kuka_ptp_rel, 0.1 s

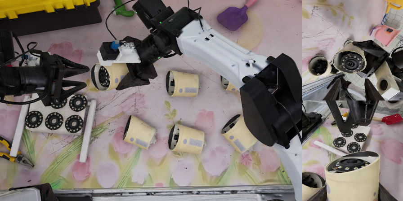R joints 40 136 115 -45 -50 -60, 318 147 115, -31 76 -57, 93 38 -1, 62. L joints 8 78 53 -46 52 -50, 289 217 172, 30 -76 -58, 63 -30 72, 39. Camera -5 2 861, 33 8 -94, 3 -100 -7

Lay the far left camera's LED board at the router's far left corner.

R: PTP_REL {A1 0.01, A2 0.34, A3 0.41, A4 -0.30, A5 0.30, A6 -0.02}
R: GRIP(20.9)
L: PTP_REL {A1 -0.91, A2 0.17, A3 -0.88, A4 2.17, A5 -0.20, A6 -1.41}
L: GRIP(39.1)
